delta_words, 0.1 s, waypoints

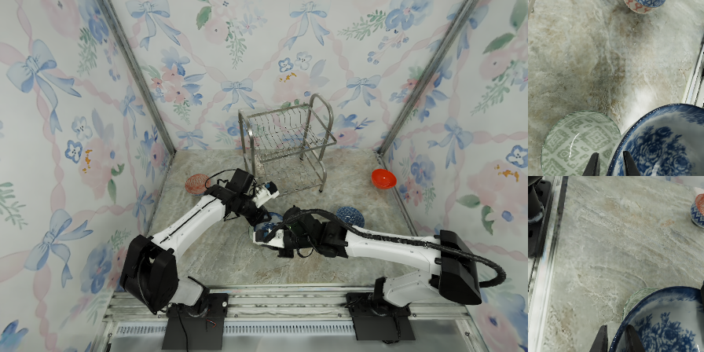R 8 700 280, -74 65 16, 0 -24 97, 14. L 15 702 377, 64 76 11, 48 -28 -83, 18. Camera 877, 0 78 63, 100 -1 0

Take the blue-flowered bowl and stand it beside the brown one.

R down 1 tipaway 0 close 14 L away 1 ccw 1 open 26
